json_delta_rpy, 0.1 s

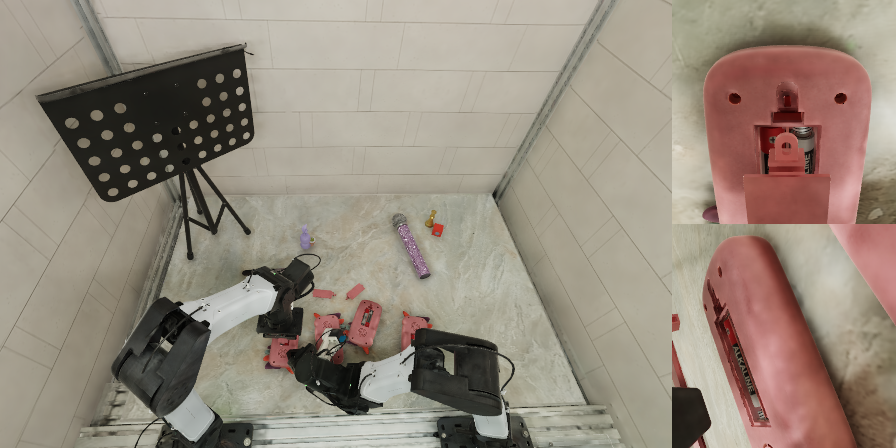R 181 129 32, 57 60 -56, -39 -40 -83, 0. L 225 150 57, 0 0 -100, -6 -100 0, 23. Camera -106 53 902, 63 -4 -78, -3 -100 3

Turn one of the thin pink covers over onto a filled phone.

{"left": {"position": {"x": 0.1, "y": 0.0, "z": -0.6}, "grip": 0.00}}
